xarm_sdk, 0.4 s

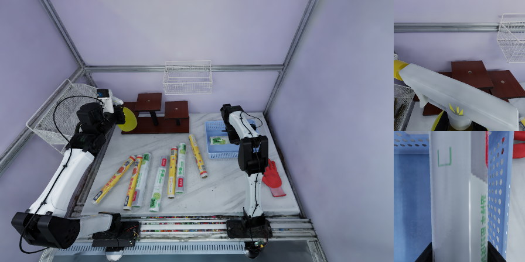R 430 -297 122, 5 -36 -93, -100 -4 -4, 47. L 419 272 395, 97 -3 -26, -4 -100 0, 20. Camera -119 -71 884, 63 0 -78, -1 -100 -1
right.set_servo_cartesian([429.7, -297.4, 122.5, -177.3, -21.1, -88.8])
right.set_gripper_position(452)
left.set_servo_cartesian([419.5, 271.5, 395.2, 179.6, -75.1, -1.7])
left.set_gripper_position(195)

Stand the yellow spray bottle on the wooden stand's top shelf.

right.set_servo_cartesian([431.3, -296.3, 69.6, -179.7, -21.0, -88.4])
right.set_gripper_position(19)
left.set_servo_cartesian([466.7, 246.6, 410.0, 180.4, -74.2, -7.7])
left.set_gripper_position(0)
